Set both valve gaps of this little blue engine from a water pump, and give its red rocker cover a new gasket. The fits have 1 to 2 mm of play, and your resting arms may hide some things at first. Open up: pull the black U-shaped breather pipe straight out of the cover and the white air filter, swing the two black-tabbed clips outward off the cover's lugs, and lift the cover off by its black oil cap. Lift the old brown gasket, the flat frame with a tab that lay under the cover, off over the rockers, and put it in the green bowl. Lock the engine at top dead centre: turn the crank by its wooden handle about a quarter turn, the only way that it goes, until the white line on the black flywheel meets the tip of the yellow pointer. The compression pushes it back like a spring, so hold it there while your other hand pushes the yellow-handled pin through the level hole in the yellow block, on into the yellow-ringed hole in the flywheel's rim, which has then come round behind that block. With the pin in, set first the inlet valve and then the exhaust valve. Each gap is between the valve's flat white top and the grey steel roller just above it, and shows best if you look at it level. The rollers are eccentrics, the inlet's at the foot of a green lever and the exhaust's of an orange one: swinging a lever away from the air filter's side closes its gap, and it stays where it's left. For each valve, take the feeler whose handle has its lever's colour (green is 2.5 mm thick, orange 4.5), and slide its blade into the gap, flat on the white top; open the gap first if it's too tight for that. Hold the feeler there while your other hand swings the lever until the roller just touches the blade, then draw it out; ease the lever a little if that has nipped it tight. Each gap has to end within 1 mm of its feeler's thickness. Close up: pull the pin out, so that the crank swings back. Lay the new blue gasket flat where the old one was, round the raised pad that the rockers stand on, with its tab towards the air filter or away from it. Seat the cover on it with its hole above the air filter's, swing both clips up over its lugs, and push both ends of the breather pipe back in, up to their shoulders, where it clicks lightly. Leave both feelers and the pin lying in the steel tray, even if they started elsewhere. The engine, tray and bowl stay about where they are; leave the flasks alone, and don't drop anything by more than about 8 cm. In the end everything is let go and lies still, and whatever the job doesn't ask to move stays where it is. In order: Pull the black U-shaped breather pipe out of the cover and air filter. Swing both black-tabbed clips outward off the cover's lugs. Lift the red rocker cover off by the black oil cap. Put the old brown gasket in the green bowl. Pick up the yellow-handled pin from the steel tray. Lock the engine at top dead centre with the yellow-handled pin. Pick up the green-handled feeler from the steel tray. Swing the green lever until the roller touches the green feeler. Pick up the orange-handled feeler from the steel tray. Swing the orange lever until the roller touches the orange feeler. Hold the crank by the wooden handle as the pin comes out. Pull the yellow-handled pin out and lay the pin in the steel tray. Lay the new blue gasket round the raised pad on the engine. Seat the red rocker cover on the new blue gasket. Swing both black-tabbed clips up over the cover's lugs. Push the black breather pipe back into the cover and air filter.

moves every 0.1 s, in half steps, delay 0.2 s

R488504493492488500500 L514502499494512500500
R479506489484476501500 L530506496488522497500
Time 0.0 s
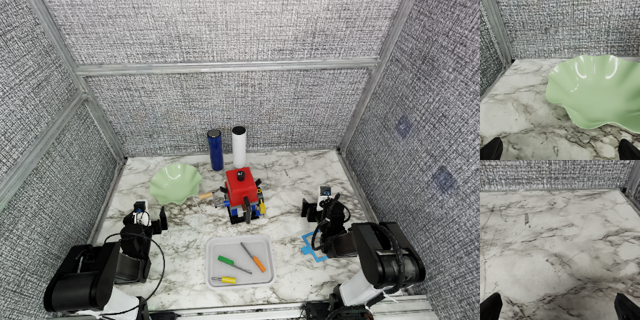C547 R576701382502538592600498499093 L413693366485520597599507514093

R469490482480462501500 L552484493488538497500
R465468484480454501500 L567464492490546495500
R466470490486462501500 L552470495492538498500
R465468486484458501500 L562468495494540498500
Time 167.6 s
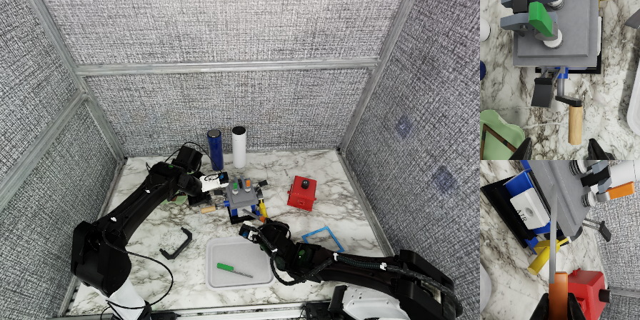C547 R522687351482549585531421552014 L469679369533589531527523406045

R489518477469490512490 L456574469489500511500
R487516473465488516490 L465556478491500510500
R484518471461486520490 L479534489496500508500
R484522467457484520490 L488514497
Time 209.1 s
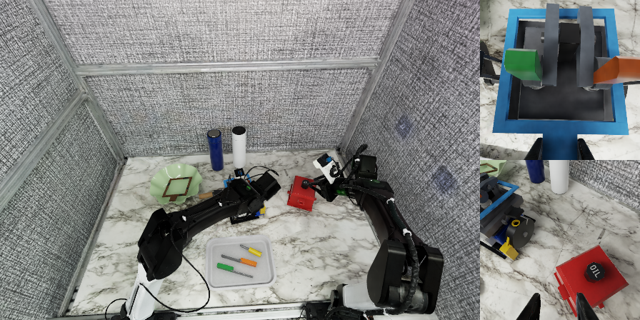C547 R565670380445560558572501569029 L503686371490582557596492528027

L504544494503504518490
L504546494503504518490
L506544494503504518490
L506540494501502514490
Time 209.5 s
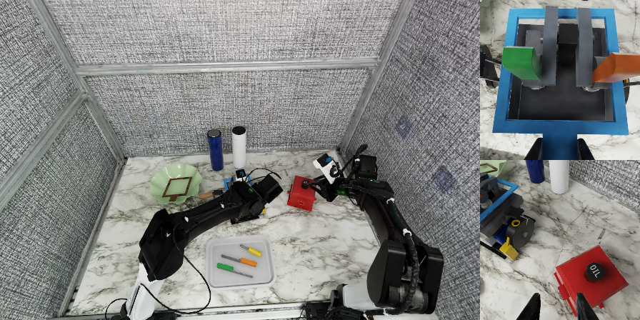C547 R565670380445560558572501569029 L503687371487579559596496527027

L504536494501502512490
L504534494499502510490
L504534494499502510490
L506530494498502508490
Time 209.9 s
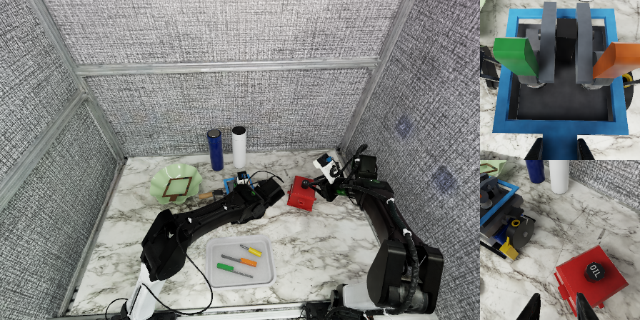C547 R565670380445560558572501569029 L503688371485578561596498527027

L506532494498502508490
L504528494498502506490
L502520496
L498512498
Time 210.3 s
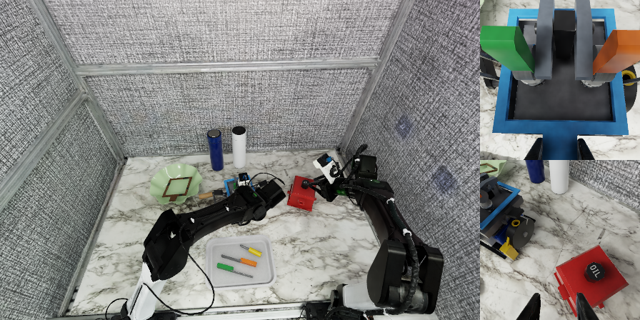C547 R565670380445560558572501569029 L504691370483578561596500526027

L498504500
hold
hold
R507504512502514496500 L498496500
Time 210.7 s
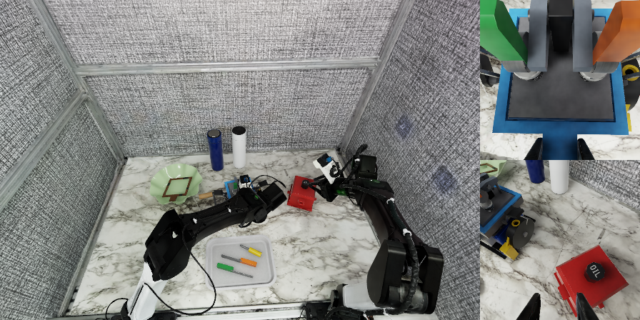C547 R565670380445560558572501569029 L504692370483578561596501526027

R515508525504526492500 L498492500500498498490
R522516535502542492500 L498492498500498498509
R522524541502550492500 L500492498
R524532545498556496512 L496494496500498500514
R527538548498560496512 L492496494498498502513
